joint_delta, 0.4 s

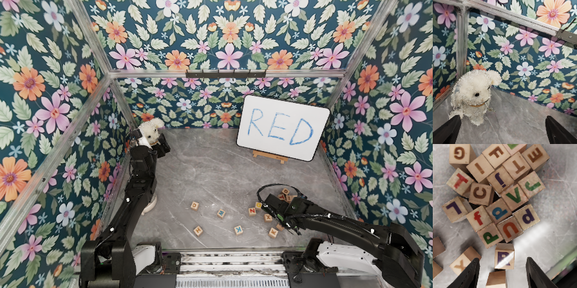R joints 50 65 35 -60 23 92, 149 -232 77, 30 -25 -92, -67 -74 -2, 50. L joints 1 67 43 17 -7 -18, 406 330 301, 98 14 -13, 17 -94 28, 93. Camera -122 63 907, 64 0 -77, -1 -100 0

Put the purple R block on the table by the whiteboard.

R520504500470486544499
